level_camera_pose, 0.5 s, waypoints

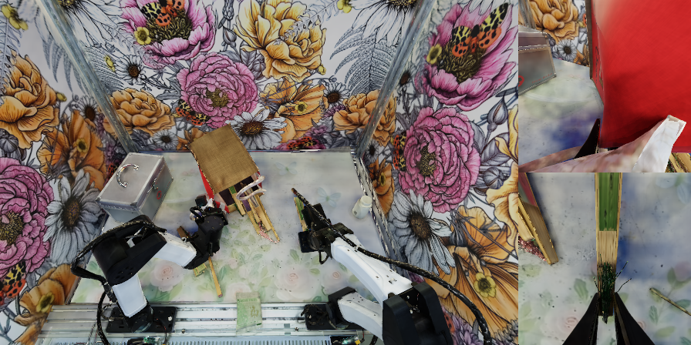R 179 805 362, -2 92 38, 99 -3 14, 19. L -176 764 492, -11 18 98, 97 -21 15, 9. Camera 878, 0 76 65, 100 0 0
R545701341498592538599497514019 L456691373489518598597479515009

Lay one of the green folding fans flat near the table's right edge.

R556696354494588548599500514015 L456692373489520597597482514000
